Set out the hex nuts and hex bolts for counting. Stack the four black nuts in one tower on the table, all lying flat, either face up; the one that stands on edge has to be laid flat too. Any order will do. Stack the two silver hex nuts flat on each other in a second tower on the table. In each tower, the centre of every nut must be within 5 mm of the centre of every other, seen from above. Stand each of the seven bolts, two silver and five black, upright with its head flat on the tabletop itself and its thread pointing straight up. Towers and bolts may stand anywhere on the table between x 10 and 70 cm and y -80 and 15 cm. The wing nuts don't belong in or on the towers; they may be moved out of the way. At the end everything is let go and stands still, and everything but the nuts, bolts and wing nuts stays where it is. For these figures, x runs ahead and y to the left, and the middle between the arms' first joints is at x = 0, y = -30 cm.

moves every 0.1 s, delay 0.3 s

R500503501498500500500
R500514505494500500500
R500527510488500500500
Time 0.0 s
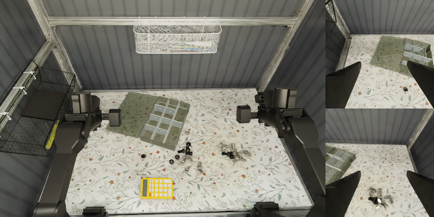C551 R589647370499563578600497504087 L437651366500565576600499501087

R499540513482500500500
R500550514477501500500
R500559512474501500500
R500564508471501500500
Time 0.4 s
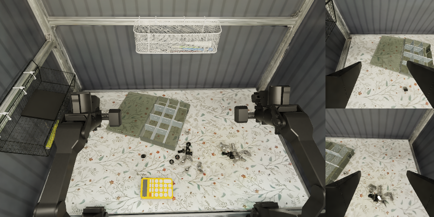C551 R589655372499571570600498504087 L437651366500565576600499501086

R500567503470502501500
R501566498470502500500
R501563493470502500500
R500557490472501500500
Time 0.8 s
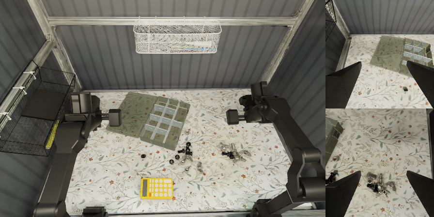C551 R589679376500592539600499504087 L437651366500565576600499501086

R500549488475501500500
R500541487479501500500
R501530489484501500500
R500518494491501500500
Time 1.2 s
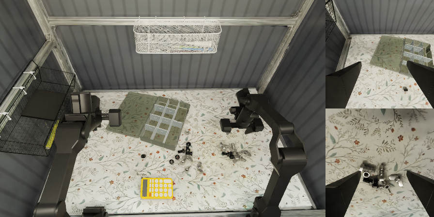C551 R589704373500600499600500502087 L437651366500565576600499501086

R500507498496501500500
hold
hold
hold
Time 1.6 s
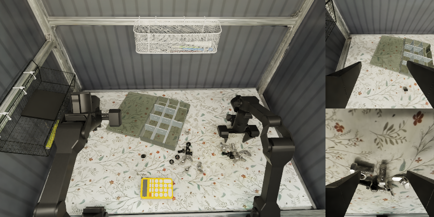C551 R589714369500598480600501501087 L437651366500565576600499501086

hold
R500500500500500500460
R500500500501500500460
R500500500500500500460
